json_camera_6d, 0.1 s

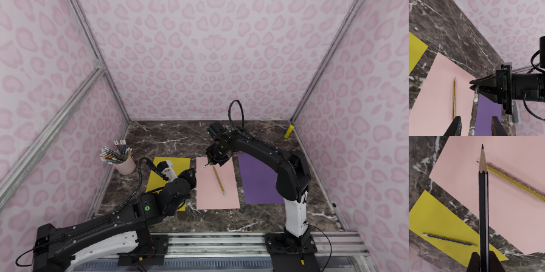R 33 130 835, -35 56 75, 65 72 -24, 6. L -58 149 689, 30 -41 86, 61 -61 -50, 29. Camera 847, 1 -65 -76
{"right": {"position": [0.033, 0.130, 0.835], "rotation": [0.676, -0.402, 0.618, 0.649, 0.722, -0.240], "gripper": 0.006}, "left": {"position": [-0.058, 0.149, 0.689], "rotation": [-0.730, -0.680, -0.070, 0.614, -0.607, -0.504], "gripper": 0.029}}

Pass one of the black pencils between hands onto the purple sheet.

{"right": {"position": [0.115, 0.128, 0.839], "rotation": [0.653, -0.552, 0.519, 0.712, 0.681, -0.172], "gripper": 0.000}, "left": {"position": [-0.069, 0.153, 0.684], "rotation": [-0.735, -0.672, -0.095, 0.625, -0.616, -0.480], "gripper": 0.030}}
